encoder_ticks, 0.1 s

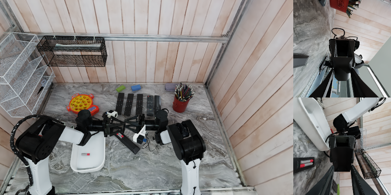R joints 20 120 50 69 -70 -76, 347 -12 138, 1 100 0, 26 0 97, 40. L joints -21 116 46 68 69 -105, 328 11 143, 0 -100 -1, 28 0 96, 40. Camera -86 -97 879, 64 -1 -77, 2 -100 3
2277,3410,2620,2828,1253,1183,40,1810,3369,2573,2827,2829,859,40

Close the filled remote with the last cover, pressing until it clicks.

2277,3408,2619,2832,1257,1185,34,1803,3364,2582,2809,2828,870,34
